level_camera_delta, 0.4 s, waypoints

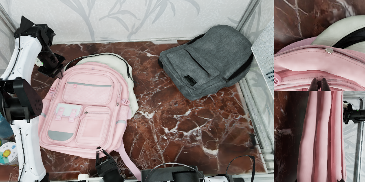R -147 725 141, -47 13 87, -7 -99 11, 40. L -358 701 470, 4 100 -3, 46 1 89, 5. Camera 789, -2 87 48, 100 2 0

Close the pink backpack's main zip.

R500500500500499499460 L524501520509512497495
